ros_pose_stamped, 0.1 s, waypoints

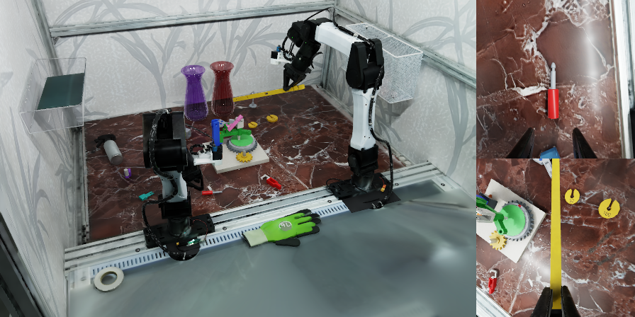R 367 -190 218, 18 35 -92, 55 -81 -21, 10. L 136 209 54, -5 -39 -92, -99 11 1, 37. Camera -805 397 861, 76 -26 -60, -32 -95 0
right_pose: {position: {x: 0.3667, y: -0.1900, z: 0.2181}, orientation: {x: -0.941, y: -0.270, z: -0.136, w: 0.149}}
right_gripper: {position: 0.0099}
left_pose: {position: {x: 0.1362, y: 0.2088, z: 0.0542}, orientation: {x: 0.655, y: -0.729, z: 0.131, w: 0.153}}
left_gripper: {position: 0.0366}

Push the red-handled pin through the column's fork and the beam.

right_pose: {position: {x: 0.3693, y: -0.1581, z: 0.2033}, orientation: {x: -0.872, y: -0.412, z: -0.169, w: 0.203}}
right_gripper: {position: 0.0000}
left_pose: {position: {x: 0.1372, y: 0.2086, z: 0.0545}, orientation: {x: 0.655, y: -0.728, z: 0.133, w: 0.152}}
left_gripper: {position: 0.0372}
